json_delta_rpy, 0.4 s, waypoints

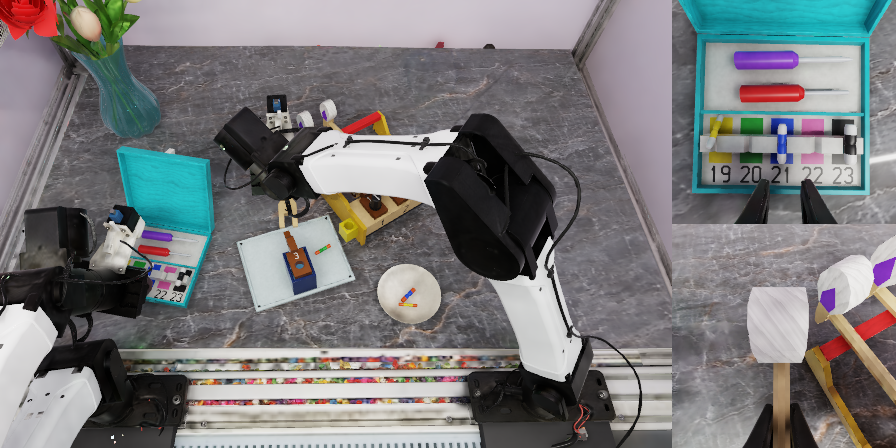R 369 74 76, 67 6 -74, 9 -100 -1, 10. L 166 297 44, 44 -11 -89, -20 -98 2, 21. Camera -120 2 709, 51 -2 -86, -1 -100 1

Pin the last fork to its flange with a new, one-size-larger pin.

{"right": {"position": {"x": 0.1, "y": 0.1, "z": 0.0}, "rotation": {"roll": -0.1, "pitch": 0.0, "yaw": 0.0}, "grip": 0.00}, "left": {"position": {"x": 11.3, "y": 1.4, "z": 4.3}, "rotation": {"roll": 0.5, "pitch": -3.5, "yaw": 0.4}, "grip": 0.22}}
